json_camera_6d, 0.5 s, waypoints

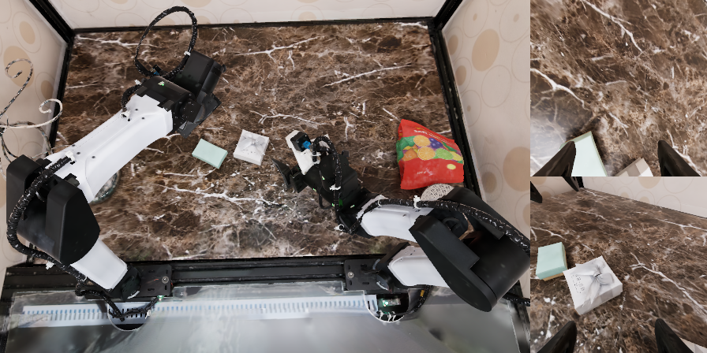R 55 -56 777, -59 -54 60, 76 -62 20, 70. L -170 -159 766, -14 -18 97, 71 -70 -3, 71. Camera 811, -1 -30 -95
{"right": {"position": [0.055, -0.056, 0.777], "rotation": [-0.265, -0.569, -0.779, 0.759, -0.621, 0.195], "gripper": 0.070}, "left": {"position": [-0.170, -0.159, 0.766], "rotation": [-0.686, -0.691, -0.228, 0.714, -0.700, -0.028], "gripper": 0.071}}

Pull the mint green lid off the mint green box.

{"right": {"position": [-0.029, -0.035, 0.766], "rotation": [-0.224, -0.433, -0.873, 0.575, -0.782, 0.240], "gripper": 0.070}, "left": {"position": [-0.124, -0.115, 0.773], "rotation": [-0.899, -0.413, 0.148, 0.439, -0.856, 0.273], "gripper": 0.070}}
